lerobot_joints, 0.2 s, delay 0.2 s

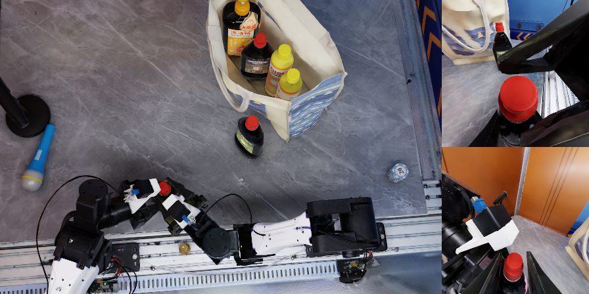R joints 91 98 42 56 52 -8, 124 118 208, 78 63 0, 62 -77 15, 36. L joints -21 18 13 -26 43 21, 128 127 142, 32 -87 -37, -94 -35 0, 42. Camera -112 13 1376, 27 -2 -96, -8 -100 0
{"right_j1.pos": 91.2, "right_j2.pos": 98.2, "right_j3.pos": 41.8, "right_j4.pos": 55.9, "right_j5.pos": 51.8, "right_j6.pos": -7.9, "right_grip.pos": 39, "left_j1.pos": -21.4, "left_j2.pos": 18.1, "left_j3.pos": 13.2, "left_j4.pos": -26.0, "left_j5.pos": 43.3, "left_j6.pos": 21.3, "left_grip.pos": 46}

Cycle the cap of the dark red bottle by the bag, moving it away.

{"right_j1.pos": 91.2, "right_j2.pos": 98.1, "right_j3.pos": 41.5, "right_j4.pos": 55.4, "right_j5.pos": 51.2, "right_j6.pos": -6.3, "right_grip.pos": 55, "left_j1.pos": -22.1, "left_j2.pos": 17.9, "left_j3.pos": 13.1, "left_j4.pos": -26.2, "left_j5.pos": 42.4, "left_j6.pos": 21.2, "left_grip.pos": 72}
